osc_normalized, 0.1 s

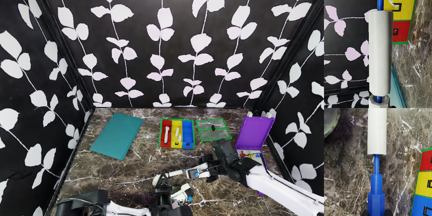R 253 -74 125, 27 63 -73, 85 21 49, 14. L 211 65 128, 98 5 -18, -18 -2 -98, 17. Camera -60 57 836, 70 2 -72, 2 -100 -1

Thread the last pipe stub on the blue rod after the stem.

[-0.001, 0.002, 0.000, 0.000, 0.000, 0.000, 1.00, 0.008, -0.026, 0.000, 0.000, 0.000, 0.000, 0.71]
